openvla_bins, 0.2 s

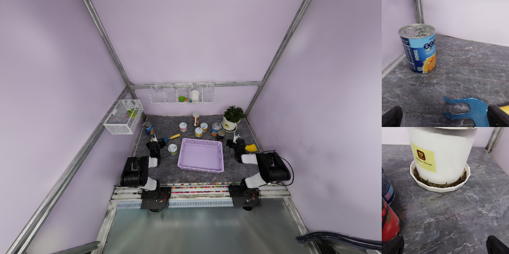R 378 110 941, 15 -43 89, 99 5 -15, 89. L -297 112 915, -28 -51 81, 95 -26 16, 89. Camera 877, -1 -63 -77

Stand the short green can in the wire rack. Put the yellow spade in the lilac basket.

129 128 128 125 127 132 255 131 129 127 125 130 130 255
